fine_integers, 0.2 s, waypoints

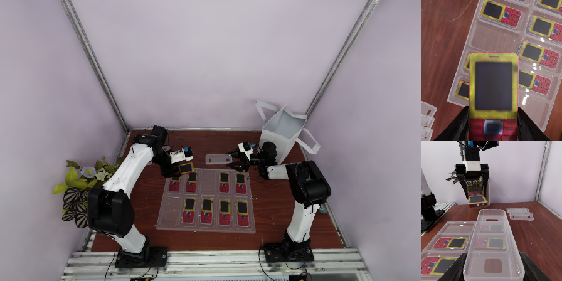R 360 -69 189, 1 100 -2, 100 -2 -5, 54. L 308 167 191, 9 -44 -89, -97 -23 2, 52. Camera -127 56 903, 65 -5 -76, -4 -100 3
36005,-6943,18873,-12591,-11772,-11711,5428,30751,16722,19129,21929,-17321,5019,5157

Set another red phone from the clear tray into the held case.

35343,-5128,16599,-12565,-11862,-12138,1323,30895,16187,19438,21129,-17650,5879,1099
